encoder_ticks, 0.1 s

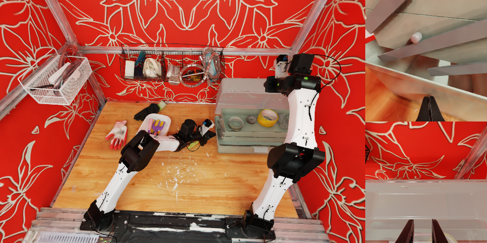R joints -15 116 137 -59 -13 -9, 520 -405 350, 81 1 -59, 1 -100 -1, 21. L joints -41 142 94 32 29 6, 431 -185 67, 31 -92 -26, -94 -33 3, 0. Camera -98 -34 794, 65 3 -76, 4 -100 -1
1878,3364,3611,1378,1900,1943,21,1584,3665,3114,2409,2378,2120,0

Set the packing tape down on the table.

1877,3308,3548,1369,1963,1998,30,1591,3661,3122,2411,2373,2122,0
